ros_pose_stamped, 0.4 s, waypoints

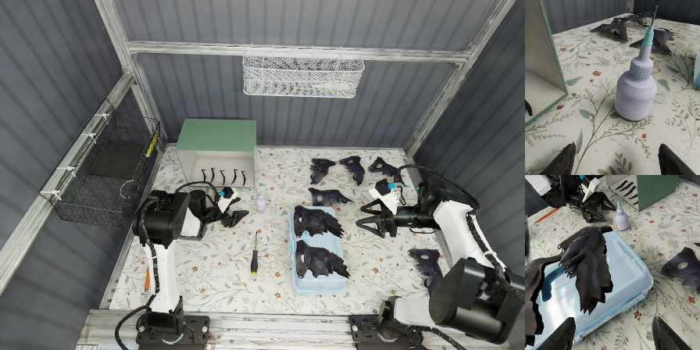R 262 -249 208, 31 80 -52, 84 -48 -24, 62. L 406 129 33, 46 -84 -28, -87 -49 6, 66. Camera -114 58 877, 62 -1 -78, -1 -100 1
right_pose: {position: {x: 0.2623, y: -0.2493, z: 0.2076}, orientation: {x: -0.781, y: -0.388, z: -0.361, w: 0.330}}
right_gripper: {position: 0.0623}
left_pose: {position: {x: 0.4059, y: 0.1293, z: 0.0329}, orientation: {x: 0.700, y: -0.388, z: 0.507, w: 0.321}}
left_gripper: {position: 0.0657}

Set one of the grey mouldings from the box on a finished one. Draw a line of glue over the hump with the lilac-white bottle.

right_pose: {position: {x: 0.2624, y: -0.2165, z: 0.1987}, orientation: {x: -0.754, y: -0.400, z: -0.361, w: 0.376}}
right_gripper: {position: 0.0612}
left_pose: {position: {x: 0.4059, y: 0.1015, z: 0.0372}, orientation: {x: 0.636, y: -0.448, z: 0.515, w: 0.360}}
left_gripper: {position: 0.0647}
